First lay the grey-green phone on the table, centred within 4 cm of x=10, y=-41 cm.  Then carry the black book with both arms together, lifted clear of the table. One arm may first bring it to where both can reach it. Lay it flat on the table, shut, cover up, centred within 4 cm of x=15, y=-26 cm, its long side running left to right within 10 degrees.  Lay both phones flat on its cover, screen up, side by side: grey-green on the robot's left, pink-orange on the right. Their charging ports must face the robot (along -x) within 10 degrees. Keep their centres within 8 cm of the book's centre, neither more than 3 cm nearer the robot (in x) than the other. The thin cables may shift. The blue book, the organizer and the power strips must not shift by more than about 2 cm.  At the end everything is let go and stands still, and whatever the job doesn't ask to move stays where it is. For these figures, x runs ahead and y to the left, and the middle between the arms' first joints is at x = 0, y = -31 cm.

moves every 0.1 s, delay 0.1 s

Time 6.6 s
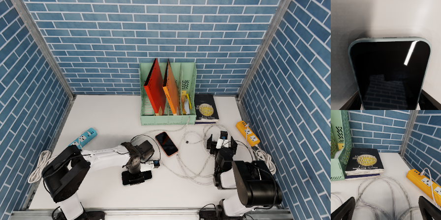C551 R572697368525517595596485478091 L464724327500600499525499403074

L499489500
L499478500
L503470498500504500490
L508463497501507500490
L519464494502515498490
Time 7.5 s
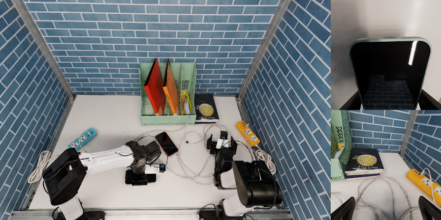C551 R572697368525517595596485478091 L473715321499600500499500400074

L537491481500541500490
L537493481500543500490
L537492482500543499490
L537490482500544499490
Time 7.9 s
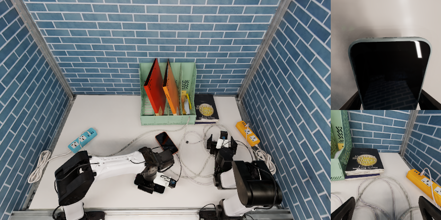C551 R572697368525517595596485478091 L485715315498600500459499409074

L537490482500544499490
L537490481500545499490
L536491480500545500490
L537492479500545500490
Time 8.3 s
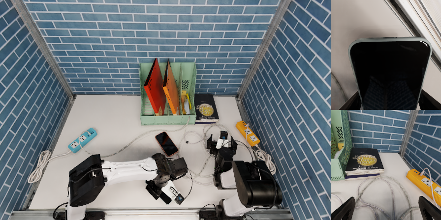C551 R572697368525517595596485478091 L498715308499600500424500434074

L537491479500545500490
L535491479499543500490
L533491480499541501490
L526493483499535501490
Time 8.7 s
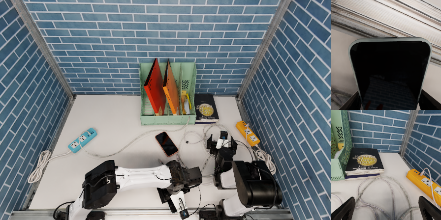C551 R572697368525517595596485478091 L511715302500600501404501471074

L520496485499530501490
L508503491499522502490
L501508496499515502490
L498509499499509501490
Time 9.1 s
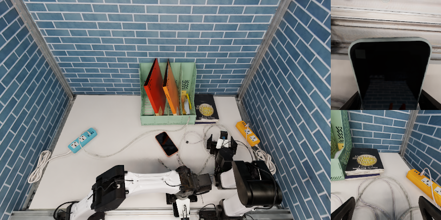C551 R572697368525517595596485478091 L516717299499600501400499494074

L498509500499506500490
L499509500499504499490
L501507500
L503507500
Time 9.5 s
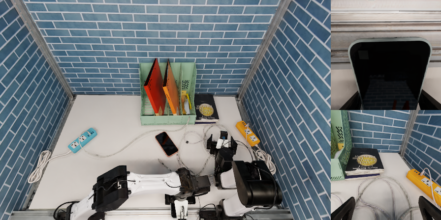C551 R572697368525517595596485478091 L514721299498600501400498498074

L503506500
L503507499
L502508499
L502505499
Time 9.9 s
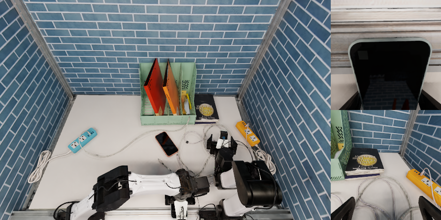C551 R572697368525517595596485478091 L515724299499600501400499499074

L501502500
hold
hold
hold
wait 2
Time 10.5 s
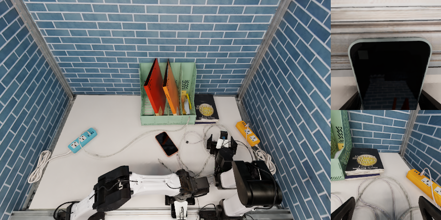C551 R572697368525517595596485478091 L515724299499600501400499499074

hold
hold
hold
hold
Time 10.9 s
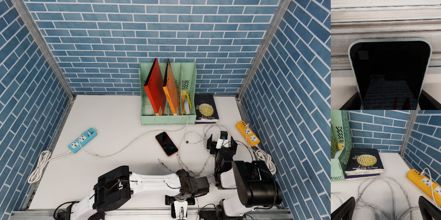C551 R572697368525517595596485478091 L515724299499600501400499500074

hold
hold
L501500498500499500517
L501500499500499500517
L501500499500499500516
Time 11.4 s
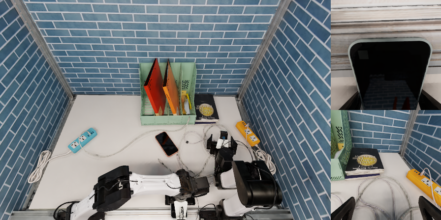C551 R572697368525517595596485478091 L516724299500600500400500500089

hold
L498500500
L498500500
L497500501
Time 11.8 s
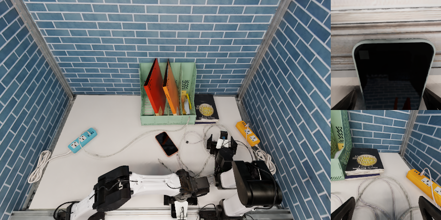C551 R572697368525517595596485478091 L516724298501600500400501500090

R500500502499499496500 L498488501
R501500504499497493500 L498477501
R502500508497494485495 L498458502
R503498513497492479495 L499442503500498499500
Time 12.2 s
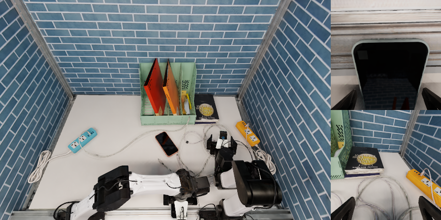C551 R573698369524519595596480480089 L516721298499600500400499499090

R502493517497489473493 L493442508498493498500
R500490520497486469500 L486446510496488497500
R500490519497485467494 L478454517493479495500
R499494519496484465500 L476461523491473493500
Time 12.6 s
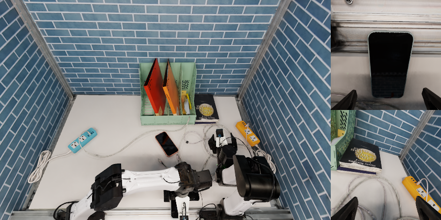C551 R575697373519517597589455490081 L514709301501600497400500490090

R498498518494484464494 L473467527488465490500
R498498518493484464500 L472472528486459488500
R498499517493484464494 L475473530485454485500
R498502517492484464500 L480471532485451483500
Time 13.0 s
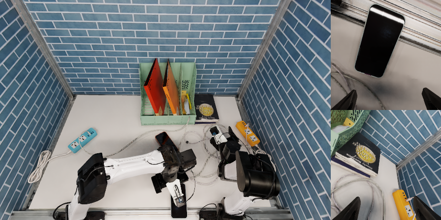C551 R576695379512517598569428504073 L502703311509599487413501452090

R499504516492484464494 L482470534484450482500
R499506516491484464500 L483470535483450482500
R499508516491485464494 L482470536480450483500
R499509517490485465500 L481470536479451484500
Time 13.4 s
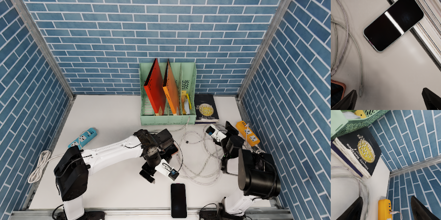C551 R577694384505520598539410516066 L491698323528594480450497413090

R500513518491486468495 L480469537476453485500
R501516520491487470500 L478469536474454486500
R500524523492490477500 L477468535471456487500
R499529526494492483500 L476468533468458488500
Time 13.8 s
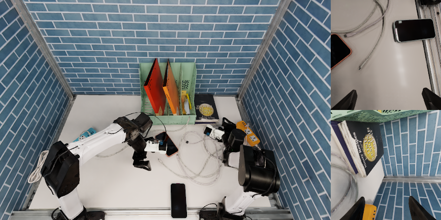C551 R577697391500526597509404525062 L481694337548585478498476403090

R499530526496495490500 L478468531466461488500
R499527525498496494500 L479469531463462488500
R499511518501498496500 L479473530461463489500
R497499512504498497500 L477475529459464489500
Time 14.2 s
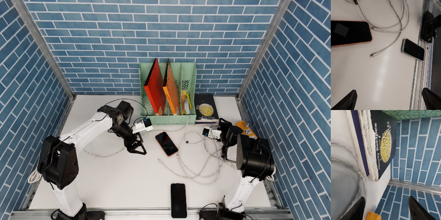C551 R578709397499533594502406533062 L472688350565572476533444424090

R496492506504498498500 L479474527461467489500
R497493505503499498500 L480473526463469489500
R497496504 L484475522468473490500
R497496504 L486476519472477491500
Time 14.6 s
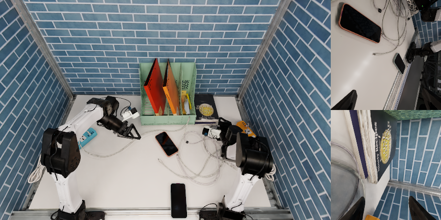C551 R578707398499531595501405531062 L463684360579557477548420464090

R498496504 L490479515479482493500
R500498503 L493482512484486494500
L497485507490491495500
L499488504494495496500
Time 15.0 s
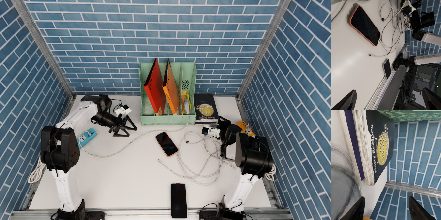C551 R578706399499529596499404529062 L460681363584550480549414488090

R500502499 L500490503498498496500
R500502499 L500491503499499497500
L500492503500499497500
L500492503501499497500
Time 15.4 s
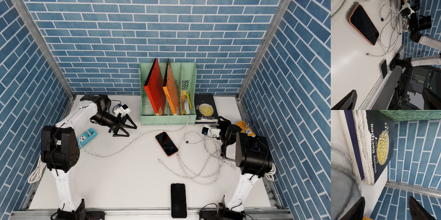C551 R578706399499529596499404529062 L460680363585549480548413491090

L500493502
L500495502
L500496501
L500497500
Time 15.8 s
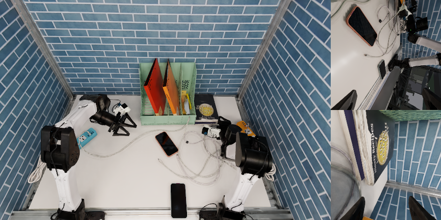C551 R578706399499529596499404529062 L460678364586547481546412491090

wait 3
R502503504498497500500
R503506508497494500500
R506509514494490500500
R508512518492487500500
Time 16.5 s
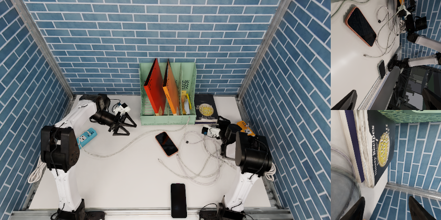C551 R577707401495530595498405530062 L460678364586547481546412491090

R509515517490485500500
R506518515489484500500
R501521510489486500500
R498521507490488501500
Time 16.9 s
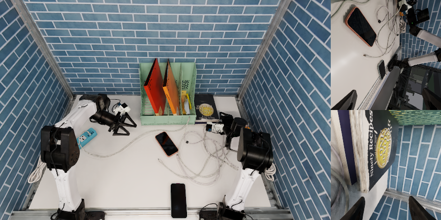C551 R582709409485535592492407535062 L460678364586547481546412491090

R497523502492492502500
R498523500494495502500
R499523497496497502500
R501521498497498501500
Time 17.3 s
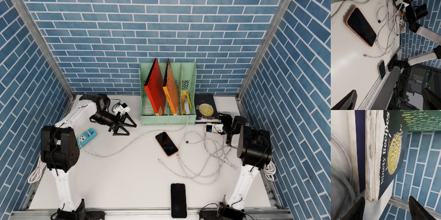C551 R580716410480541589490409540062 L460678364586547481546412491090

R502512500
R501510501
R499510503497499502500
R497510505497499502500
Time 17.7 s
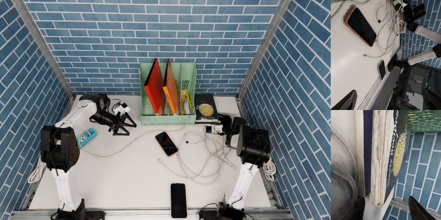C551 R581716411480539590489408537062 L460678364586547481546412491090

R496510507496499502500
R495509508496500502500
R493509509496500502500
R492509509495500502500
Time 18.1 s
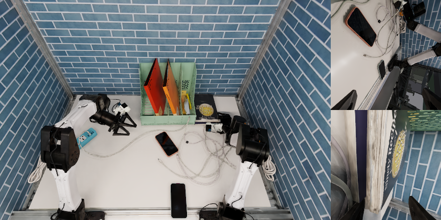C551 R580717414480538590489408537062 L460678364586547481546412491090

R494509506495500503500
R494510503495500503500
R494509500496499503500
R494509499496499503500
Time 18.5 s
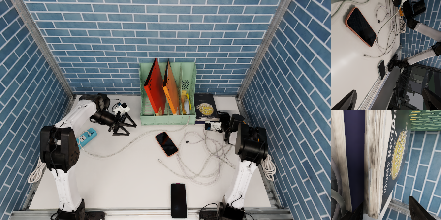C551 R580717416481539590489408537062 L460678364586547481546412491090

R494509499496499503500
R494509499496499503500
R494509499496499503500
R495508498496499503500
R495508497496499502500
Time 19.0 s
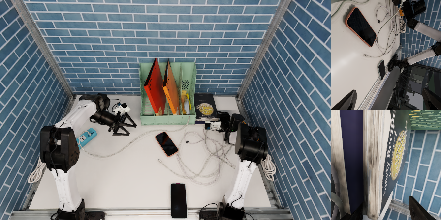C551 R580717417480539590490408538062 L460678364586547481546412491090

R495508497497499502500
R495507497497499501500
R495507497497499501500
R495507497497499501500
R496507497
R496507497
R496506497
R496506497
R496505497
R496505497
R496505497
R496505497
R496505497
R497505497
R496505497
R496505497
R496505497
R496505497
R499501498504499502483
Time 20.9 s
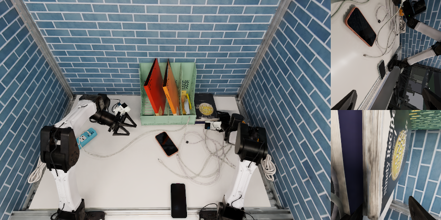C551 R580717417480540590490408538061 L460678364586547481546412491090

R502498499509499503483
R501492500517498505475
R501485501524498506483
R500483501522498504463
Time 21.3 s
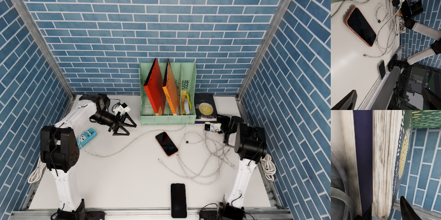C551 R580719416480532593494405531029 L460678364586547481546412491090

R501485501516498502471
R502491499508499501475
R503495498505499500476
R503496498504499500476
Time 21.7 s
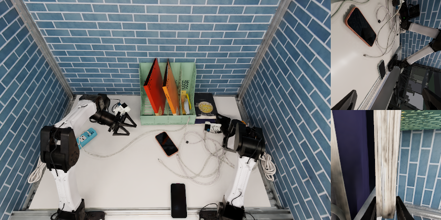C551 R580716417478522595497402521025 L460678364586547481546412491090

R503496498504499499476
R504490498507500500490
R505485498510501501490
R507476497515502502490
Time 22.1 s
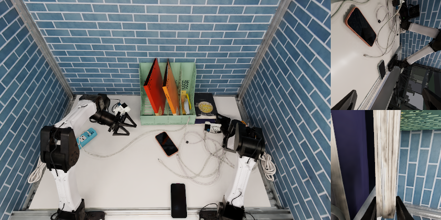C551 R580716417478519596497402519024 L460678364586547481546412491090

R510467497518503503490
R513453489518505502490
R516440481517506501490
R519424469516507500490
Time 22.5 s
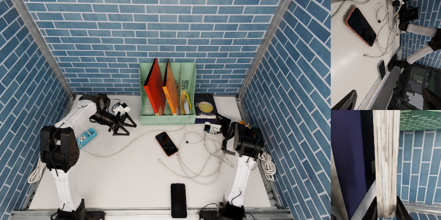C551 R579714414478513597501401514023 L460678364586547481546412491090

R524408463517508499490
R525400454518507498490
R525396449521505496490
R524397443523502494490
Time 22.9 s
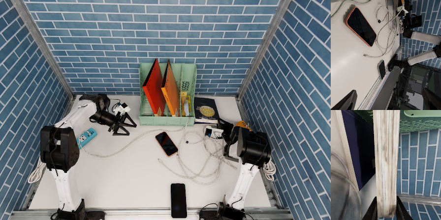C551 R579707398481520596507403522023 L460678364586547481546412491090

R521398441525500492490
R515404438525498492490
R509410437524495491490
R495419439523489491490
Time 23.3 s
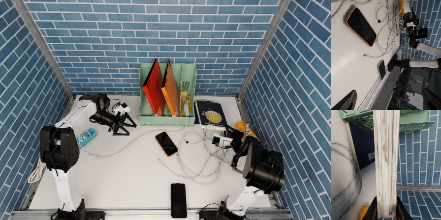C551 R581694377479517596510402519023 L460678364586547481546412491090

R483427440521484490490
R469438450520478490490
R460449459518474491490
R456460470516472491490
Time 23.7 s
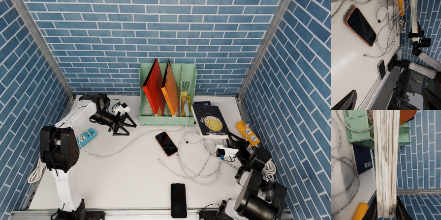C551 R573683361461509592509401514023 L460678364586547481546412491090

R456467476515473492490
R455469481516474491490
R455471484517474491490
R457472485518475491490
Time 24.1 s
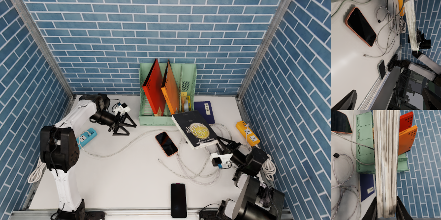C551 R556683355435507576508402517023 L460678364586547481546412491090

R459474486518476492490
R460475488519476493490
R461474489520477493490
R464473492521478494490
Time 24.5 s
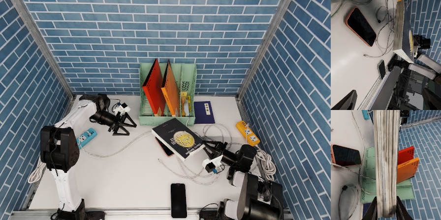C551 R539685349415507553505402521023 L460678364586547481546412491090

R468470495522480494490
R477470499523485495490
R484472501523489496490
R495474503521495497490
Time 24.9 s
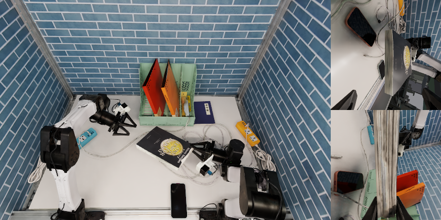C551 R527685346405505532501402520023 L460678364586547481546412491090

R502473506521499497490
R507470508522502497490
R508471509522503497490
R508471509521503497490
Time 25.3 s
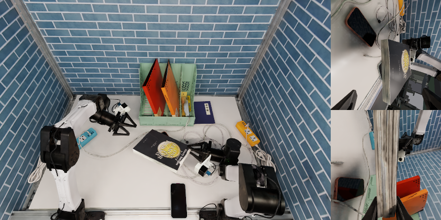C551 R525685345404505529501402520023 L460678364586547481546412491090

R508471508521503497490
R507473507520503497490
R506480504516502498490
R505488503511502498490
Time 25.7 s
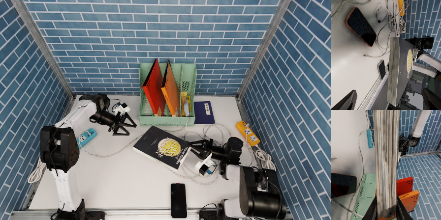C551 R526679346405503530499400507023 L460678364586547481546412491090

R503494503506501499490
R501497502503501500490
R501499502
hold
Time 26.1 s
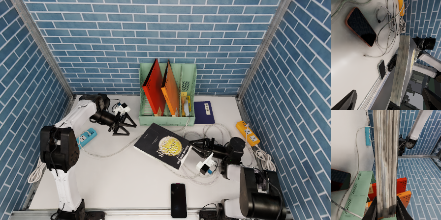C551 R527677347405502530498400499023 L460678364586547481546412491090

R501503502497501500490
R500504502496501501490
R500504501496501500490
R500502501
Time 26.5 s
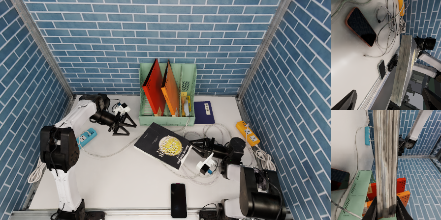C551 R527678347405502531498400500023 L460678364586547481546412491090

hold
hold
R500498501
R500497501
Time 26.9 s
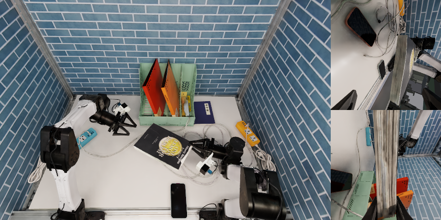C551 R527678347405503531498400503023 L460678364586547481546412491090

R500498500
hold
hold
hold
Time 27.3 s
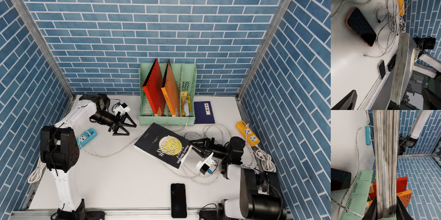C551 R527678347405503531498400502023 L460678364586547481546412491090

hold
L508501497500502500496
L517502494500505500500
L528502490500509500490
L537503487499511500492
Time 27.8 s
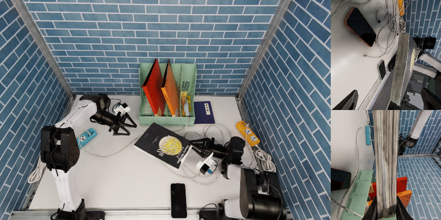C551 R527678347405503531498400502023 L462678363586547479546412489083

L542504486499513500490
L542507488498512501491
L536510490497511501490
L531510491496509501493
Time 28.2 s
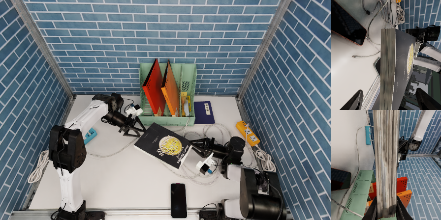C551 R527678347405503531498400502023 L476678358582547468543412480069

L519508495496505501490
L510507498496503501490
L505506500496501501490
L504506500497501501490
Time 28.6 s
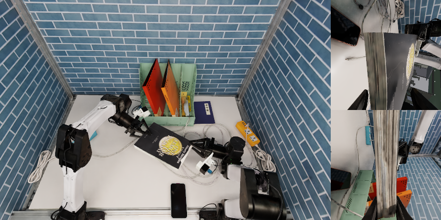C551 R527678347405503531498400502023 L480678357581547464542412479055

L504507500497501501490
L504507500497501501490
L504505500497500501490
L503502499498500500490
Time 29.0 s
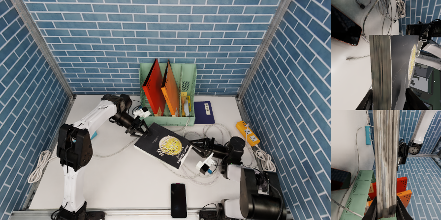C551 R527678347405503531498400502023 L480680357580548463543412480040

L502499499499500500490
L502498499499500500490
L502498499499500500495
L502499499499500500495
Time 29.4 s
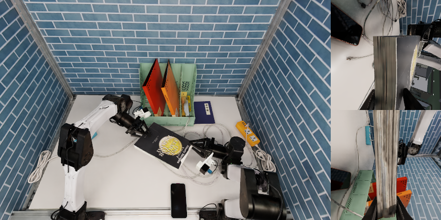C551 R527678347405503531498400502023 L480680357580548463543412480036

L501499499499500500495
L501499499499500500505
L501499499
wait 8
R492505497500497500490 L492505491499497499500
R484509495500494499490 L483511483499494498500
